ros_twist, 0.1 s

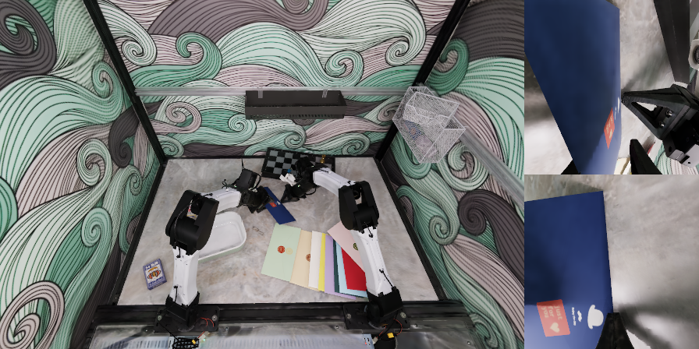R 459 -36 13, -1 62 -79, 37 -73 -58, 0. L 419 29 54, 30 -62 -73, 33 -64 69, 34. Camera -151 66 890, 66 -1 -75, -1 -100 0

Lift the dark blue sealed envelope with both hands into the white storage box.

right_twist: {linear: {x: 0.000, y: 0.000, z: 0.000}, angular: {x: 0.00, y: 0.00, z: 0.00}}
right_gripper: {position: 0.000}
left_twist: {linear: {x: 0.000, y: 0.000, z: 0.000}, angular: {x: -0.02, y: 0.01, z: 0.02}}
left_gripper: {position: 0.034}
